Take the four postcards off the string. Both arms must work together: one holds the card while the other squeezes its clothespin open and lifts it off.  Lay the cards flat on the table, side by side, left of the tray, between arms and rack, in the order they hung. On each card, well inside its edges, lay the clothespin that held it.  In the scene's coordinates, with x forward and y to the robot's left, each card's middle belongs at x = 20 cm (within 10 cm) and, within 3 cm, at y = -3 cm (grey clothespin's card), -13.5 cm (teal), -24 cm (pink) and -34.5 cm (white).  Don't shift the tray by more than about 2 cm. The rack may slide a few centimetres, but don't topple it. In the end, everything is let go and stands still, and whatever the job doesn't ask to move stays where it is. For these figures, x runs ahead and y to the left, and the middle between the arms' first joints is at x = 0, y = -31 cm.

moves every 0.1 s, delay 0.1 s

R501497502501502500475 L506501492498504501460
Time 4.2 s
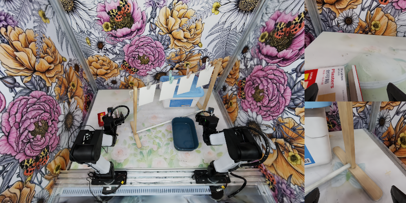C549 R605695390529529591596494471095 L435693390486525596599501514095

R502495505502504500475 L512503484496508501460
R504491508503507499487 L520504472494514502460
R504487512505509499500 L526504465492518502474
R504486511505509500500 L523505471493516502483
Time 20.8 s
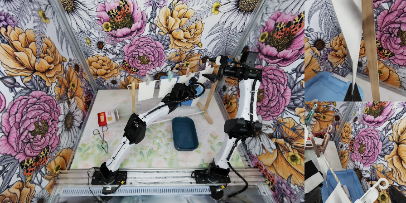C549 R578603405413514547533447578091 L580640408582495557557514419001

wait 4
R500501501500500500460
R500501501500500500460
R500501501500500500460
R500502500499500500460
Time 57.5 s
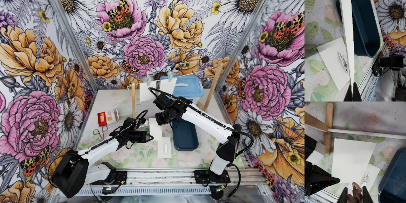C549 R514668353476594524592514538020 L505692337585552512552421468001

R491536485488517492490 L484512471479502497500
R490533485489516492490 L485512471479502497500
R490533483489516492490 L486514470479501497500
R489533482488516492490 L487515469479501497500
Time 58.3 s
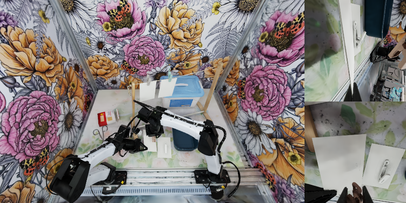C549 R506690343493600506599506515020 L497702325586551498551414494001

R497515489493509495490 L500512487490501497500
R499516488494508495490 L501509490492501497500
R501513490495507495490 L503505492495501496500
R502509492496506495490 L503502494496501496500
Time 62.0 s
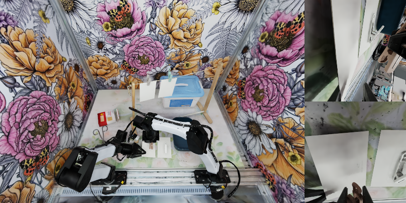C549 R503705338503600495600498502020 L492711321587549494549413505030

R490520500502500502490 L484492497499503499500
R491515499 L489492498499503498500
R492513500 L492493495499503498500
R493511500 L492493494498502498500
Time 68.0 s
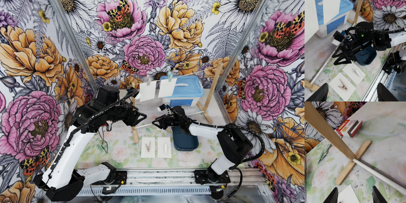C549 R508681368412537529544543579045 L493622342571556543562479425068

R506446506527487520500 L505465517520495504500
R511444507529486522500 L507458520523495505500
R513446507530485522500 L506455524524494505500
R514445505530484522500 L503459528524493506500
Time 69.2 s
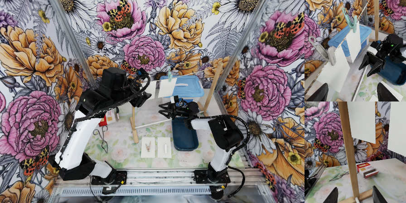C549 R514654372401486505504507600045 L497603360560546566565521427068

R504467504510498504500 L497482520510496499500
R505472504509499504500 L498483518509496498500
R505474505508500503500 L498482517509496498500
R505474505508500503500 L499482516509497498500
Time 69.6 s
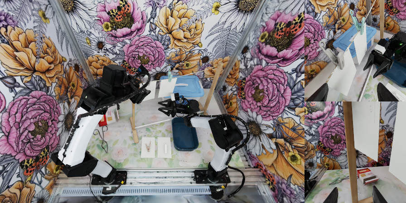C549 R514649373401483502501504600045 L496602364558545568565524428068

R505473505508500503500 L499482515508497498500
R505474505508500503500 L499483514508497497500
R506478504507500503500 L499485511507497497500
R506481504507500502500 L500486508507498497500
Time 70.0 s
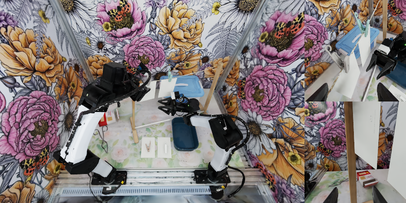C549 R513646373402482500500502600045 L496601366557544569566526429068

R507483503506501502500 L500486508507498497500
R507482503507501502500 L500487508506498497500
R507482504506501502500 L500487508506498497500
R507482503506501502500 L500489506505498497500
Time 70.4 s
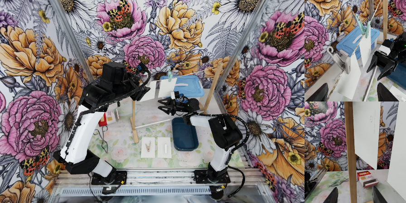C549 R514646374402482500500501600045 L496600367558542570566527430068

R506484503506501502500 L500491505504498498500
R503489500504501501500 L500495504503498499500
R501492498503500501500 L499498502
R501494498
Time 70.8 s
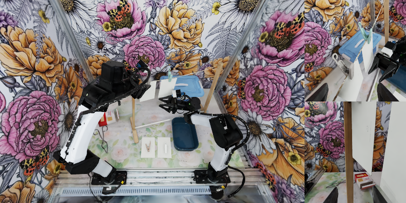C549 R515644375402481500501498600045 L496598368558538572567528431068

R501494498 L499502499
R501495498 L499502499
R501495498 L500501498
R501496498 L499499497
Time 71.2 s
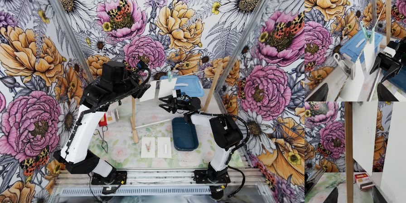C549 R515643375402480500501497600045 L496598369557539573568528432068

L499498497
L499498498
L499498498
L499498498
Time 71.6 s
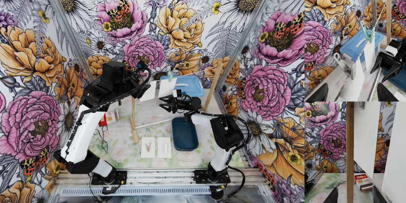C549 R515642374402480500501496600045 L496598369557539573568528432068

L499498498
L499498498
L500499498
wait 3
R492500511500499500484 L504503509500502501508
R486499520500497500484 L508504517500504502508
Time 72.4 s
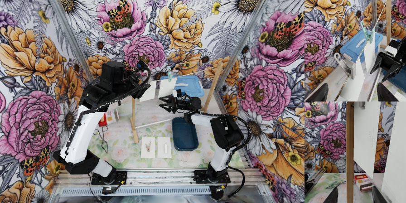C549 R515641374402480500501495600038 L496598368557538573568529432071

R481500526499497500492 L511507522500505503505
R482509523496496498500 L513511524499506503500
R481514513494497497500 L515516520498506503500
R480513505494498497500 L515513516499506502500
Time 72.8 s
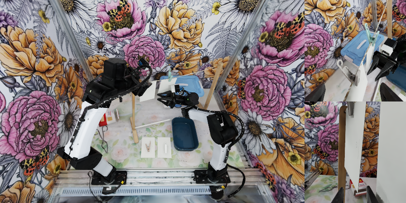C549 R512638382402478498500491600030 L498599373558539571565530430076

R479512501494498498500 L514508513501506502500
R480512501495499498500 L513507513501505501500
R482511504496500499500 L513507513501505501500
R484511506496501499500 L513507513501504501500
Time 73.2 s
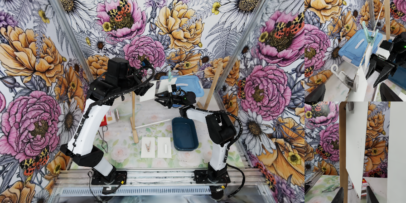C549 R508638380402479495497493600030 L500600375560540569562531428076

R483511506497501499500 L512507513500504501500
R483512506496501499500 L512508513500504501500
R485512506496501499500 L512507511500504500500
R488513506496501499500 L510506509500503500500
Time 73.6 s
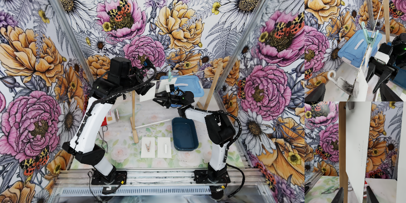C549 R505638379402479495496493600030 L502601377561541568560532427076

R491512507497502499500 L508505508
R492512507497501499500 L507506508
R492512506497501499500 L507506508
R492512506497501499500 L507507508
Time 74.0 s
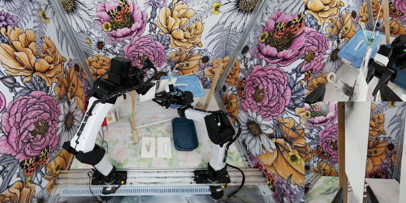C549 R504638380402479496497493600030 L502601377561540568560533427076

R493511504497501499500 L506507507
R496507503 L504506506
R499502501 L502505503
R500499501 L500502502
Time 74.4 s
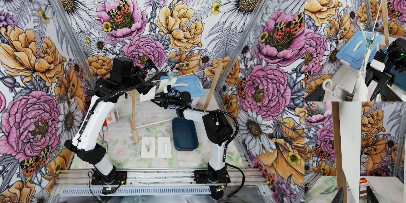C549 R503641381402480497498496600030 L504602378563540567559532426076

hold
hold
hold
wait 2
R500500500500500500470
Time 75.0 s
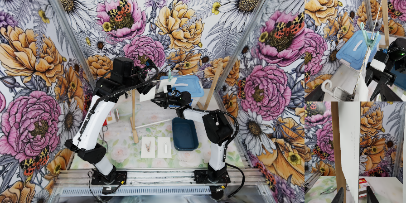C549 R503641381402480497498496600030 L504603379563540567559532426076

R500500499500500500470
R500500499500500499488
hold
hold
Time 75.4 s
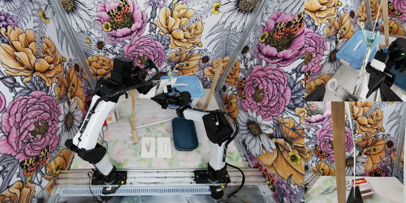C549 R502641381402480497498496600001 L504603379562540567559532426076

hold
hold
hold
hold
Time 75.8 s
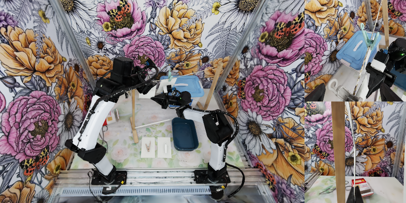C549 R502641381402480497498495600001 L504602379563540567559532426076

hold
hold
hold
hold
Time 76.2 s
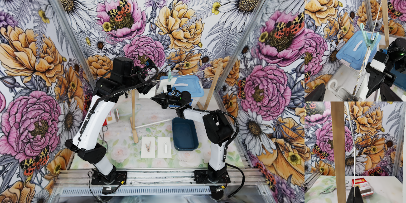C549 R502641381402481498498496600001 L504602379563540567559532426076

hold
hold
L500500500500500500460
L500500500500500500460
